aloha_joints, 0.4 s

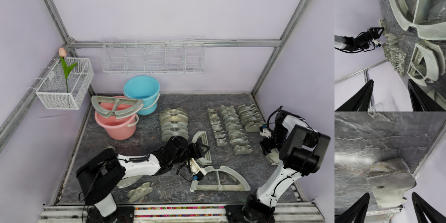R joints -30 112 79 -62 12 -40, 276 -501 40, -17 -14 -97, 20 -97 11, 80. L joints -58 95 48 25 9 110, 236 -110 143, 36 -85 -38, 10 44 -89, 66. Camera -122 62 864, 64 -1 -77, -1 -100 0
[-1.009, 1.659, 0.830, 0.445, 0.157, 1.915, 0.72, -0.515, 1.953, 1.385, -1.081, 0.216, -0.704, 0.87]

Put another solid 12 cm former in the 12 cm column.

[-1.009, 1.659, 0.830, 0.445, 0.157, 1.915, 0.73, -0.524, 1.957, 1.345, -1.040, 0.223, -0.712, 0.74]
